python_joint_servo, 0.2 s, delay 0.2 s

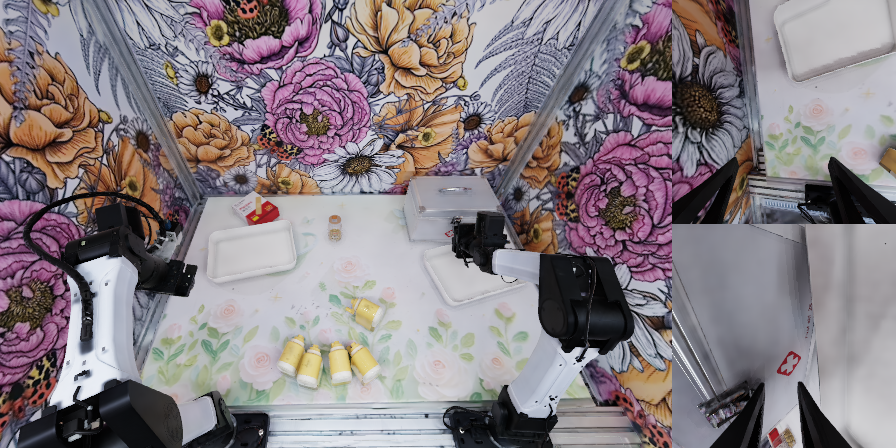R joints -4 110 59 15 -5 87, 502 -326 81, 80 3 -60, -60 -1 -80, 34. L joints 25 77 77 -70 0 30, 260 427 219, 31 14 -94, -6 -98 -17, 93. Camera -62 58 798, 65 -1 -76, -1 -100 0
right.servo_j([-0.073, 1.926, 1.024, 0.257, -0.088, 1.523])
right.gripper.move(0.034)
left.servo_j([0.441, 1.345, 1.339, -1.215, 0.003, 0.528])
left.gripper.move(0.093)

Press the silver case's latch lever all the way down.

right.servo_j([-0.070, 1.931, 1.024, 0.303, -0.082, 1.531])
right.gripper.move(0.003)
